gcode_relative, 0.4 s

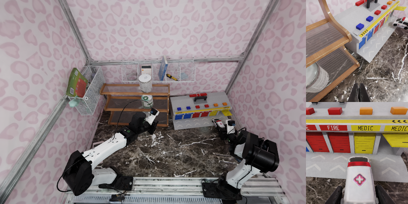R 379 -387 75, 93 23 -30, 24 -97 -1, 44. L 317 73 205, 64 -58 -50, -67 -75 1, 0. Camera -133 25 898, 66 9 -74, 8 -100 -5

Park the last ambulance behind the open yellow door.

T1 G91 G1 X20.6 Y-38.4 Z-10.0 A0.5 B1.2 C-0.2 S0.0
T2 G91 G1 X0.0 Y-0.2 Z0.2
